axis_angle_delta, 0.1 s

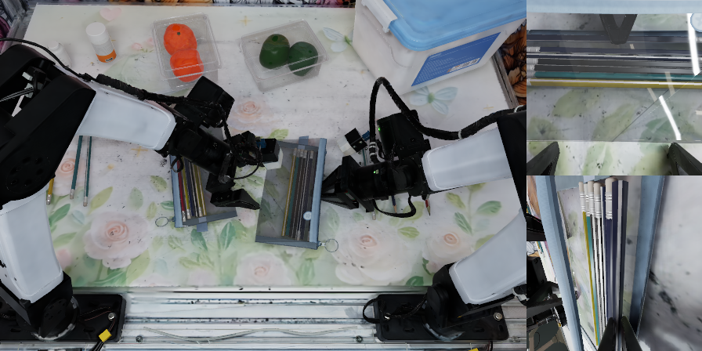R 225 -124 17, 11 78 -62, -10 -61 -78, 6. L 245 -9 14, -11 -68 -72, -99 16 0, 90. Camera -119 -8 704, 48 -2 -88, 0 -100 2

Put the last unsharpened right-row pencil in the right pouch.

right position: -0.3 -0.2 -0.2; rotation: -0.93 0.35 0.13 1.3; gripper: 2.1
left position: 0.0 0.0 0.0; gripper: 9.0
